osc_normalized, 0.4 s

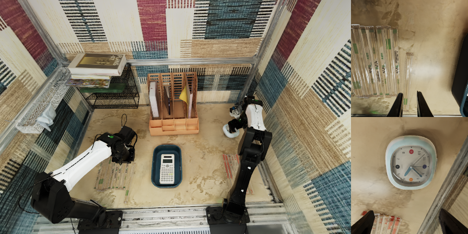R 437 -452 101, 9 0 -100, 28 -96 2, 91. L 250 188 126, 14 1 -99, 0 -100 -1, 18. Camera -112 -59 915, 63 -1 -77, -3 -100 -1

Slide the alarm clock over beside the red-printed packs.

[0.000, 0.005, -0.001, 0.006, -0.010, 0.000, -0.99, 0.000, 0.000, 0.000, 0.000, 0.000, 0.000, 0.61]
